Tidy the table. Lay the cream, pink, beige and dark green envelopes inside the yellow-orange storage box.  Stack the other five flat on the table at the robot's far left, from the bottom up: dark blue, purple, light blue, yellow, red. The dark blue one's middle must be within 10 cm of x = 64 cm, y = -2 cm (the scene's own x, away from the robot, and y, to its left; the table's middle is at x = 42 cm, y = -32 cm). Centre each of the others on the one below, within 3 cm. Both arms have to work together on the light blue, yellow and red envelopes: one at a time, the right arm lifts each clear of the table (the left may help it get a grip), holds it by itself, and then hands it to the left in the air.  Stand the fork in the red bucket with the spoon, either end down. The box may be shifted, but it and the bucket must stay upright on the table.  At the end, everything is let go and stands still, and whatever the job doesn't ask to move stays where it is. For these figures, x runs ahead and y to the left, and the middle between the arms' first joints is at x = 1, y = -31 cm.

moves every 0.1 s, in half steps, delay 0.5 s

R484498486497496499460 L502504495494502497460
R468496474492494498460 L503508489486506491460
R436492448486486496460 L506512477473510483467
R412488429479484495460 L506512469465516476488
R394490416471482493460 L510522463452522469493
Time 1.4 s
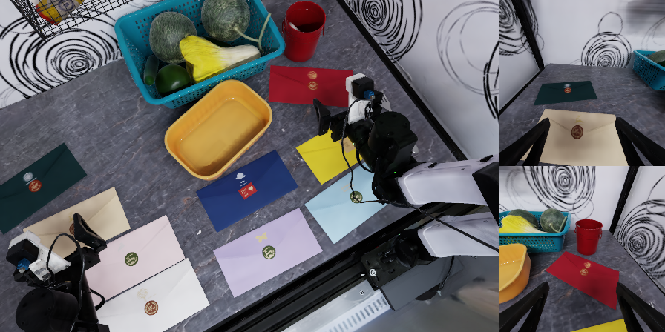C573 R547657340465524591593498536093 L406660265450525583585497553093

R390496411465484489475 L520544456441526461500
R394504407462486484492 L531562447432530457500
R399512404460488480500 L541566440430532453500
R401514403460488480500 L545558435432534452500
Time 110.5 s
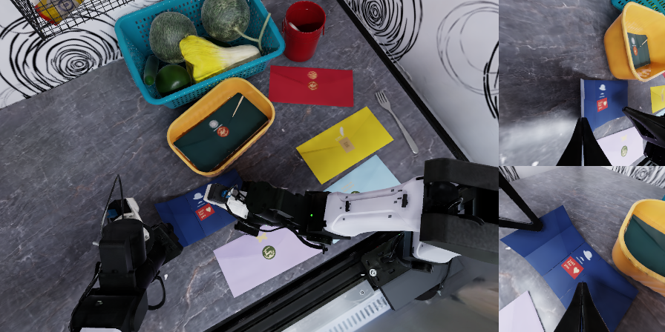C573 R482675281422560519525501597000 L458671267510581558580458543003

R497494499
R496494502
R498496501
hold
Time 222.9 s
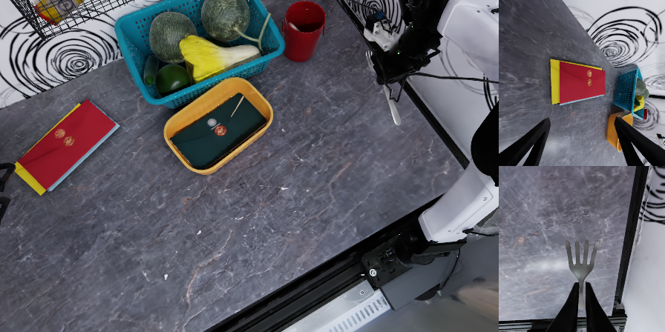C573 R573659351497599512592498539009 L380656288506569572548434558092

R398330597578510531492
R423346581569510527492
R441362568558510524492
R465386550545508517492
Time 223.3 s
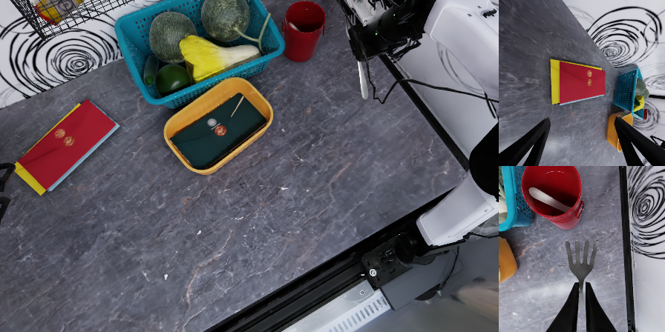C573 R556647363487591539594499535009 L380656288506569572548434558092

R478402536536506513492
R485416526529504512492
R486424521525502509492
R485426519523500510492
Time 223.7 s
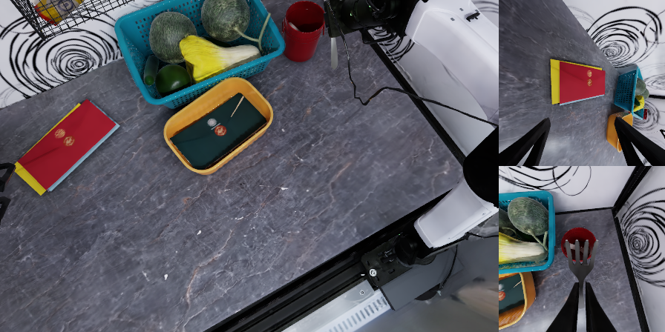C573 R541635373479577561595500532009 L380656288506569572548434558092

R484426517523500510492
R485432515523500508492
R490450507516500505492
R496464502511500503492
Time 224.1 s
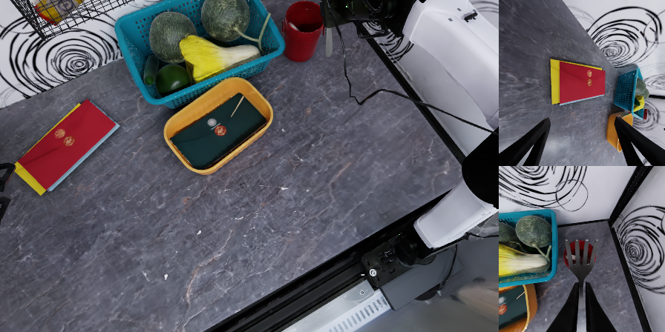C573 R540631376479572566595500530009 L380656288506569572548434558092

R502474499506500503492
R502486499
R504496498
R502504499
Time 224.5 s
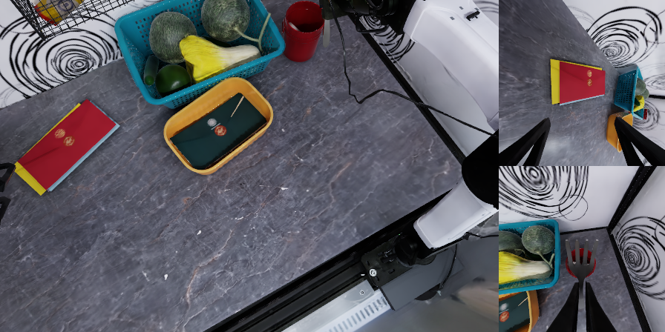C573 R538626378478567571596501530009 L380656288506569572548434558092

R502506499
R502506499
R502506499
R499506498
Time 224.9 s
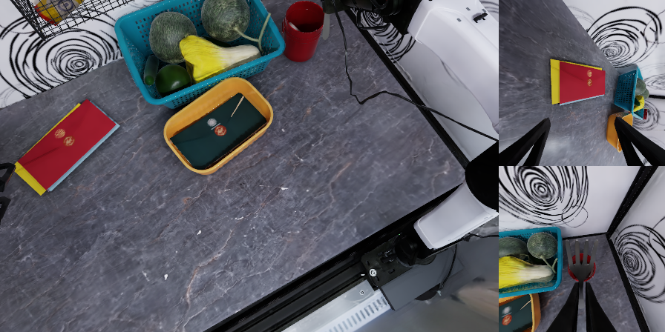C573 R537621379476563574596501530009 L380656288506569572548434558092

R499506498
R499506498
R499506498
R499506498
R499506498
R502506499
R502504499
R502506499
R493504517502500499492
R487502536504500500493
R477500571510500502492
R467504601514500504492
R462512613515500503492
R465514614518500504492
R480538581515500503492
R490560550514500501492
R501590522509500500493
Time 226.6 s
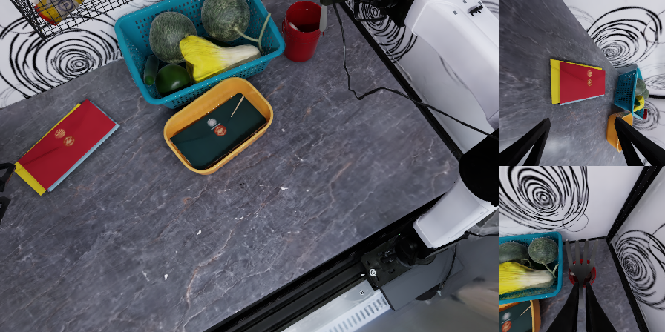C573 R535619384476560576595501530009 L380656288506569572548434558092

R504612507506500499493
R505610502506500499493
R504594500512500501493
R501566506515500503493
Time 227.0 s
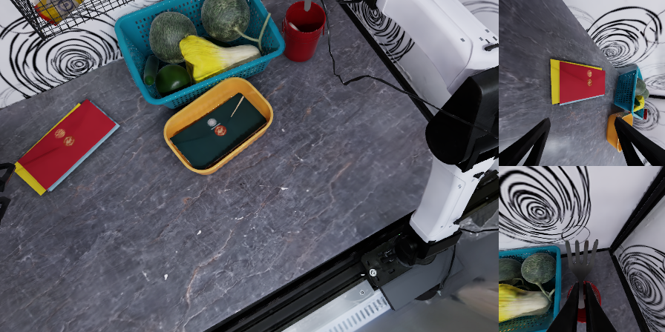C573 R530623398474555580595502530009 L380656288506569572548434558092

R500550509515498503493
R498538510513498502493
R498542510510500502493
R502540508506500499493
